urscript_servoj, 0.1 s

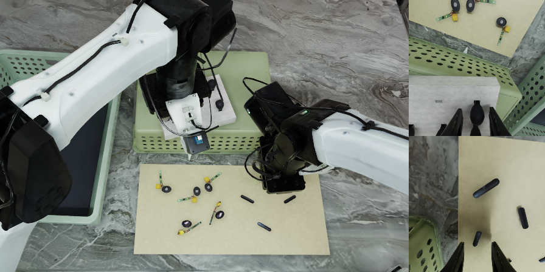R joints 31 96 53 -42 3 116, 250 -165 28, 9 0 -100, -99 -8 -9, 33. L joints -41 131 127 -86 -1 119, 333 20 124, 0 3 -100, -34 94 3, 31. Camera 4 9 712, 43 -6 -90, -3 -100 6
servoj([0.5343, 1.6712, 0.9256, -0.7415, 0.0559, 2.0219]) # right
rq_move(165) # right
servoj([-0.7135, 2.2875, 2.2104, -1.5092, -0.0178, 2.0813]) # left
rq_move(171) # left

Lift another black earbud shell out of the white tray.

servoj([0.5192, 1.6671, 0.9194, -0.7393, 0.0554, 2.0164]) # right
servoj([-0.7135, 2.2878, 2.2117, -1.5098, -0.0178, 2.0813]) # left
rq_move(168) # left
